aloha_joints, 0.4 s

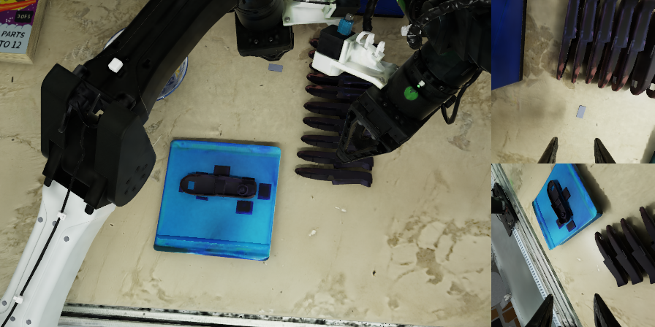R joints 22 106 85 -75 -37 -26, 260 -92 134, -32 54 -78, 60 -53 -60, 39. L joints -33 148 146 -81 5 52, 429 5 71, 5 -14 -99, -100 -8 -4, 33. Camera 3 2 860, 31 4 -95, 1 -100 -4
[-0.583, 2.574, 2.551, -1.409, 0.079, 0.903, 0.36, 0.386, 1.843, 1.477, -1.314, -0.651, -0.452, 0.42]

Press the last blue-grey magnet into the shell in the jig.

[-0.585, 2.626, 2.572, -1.406, 0.105, 0.909, 0.36, 0.383, 1.849, 1.484, -1.344, -0.690, -0.477, 0.41]
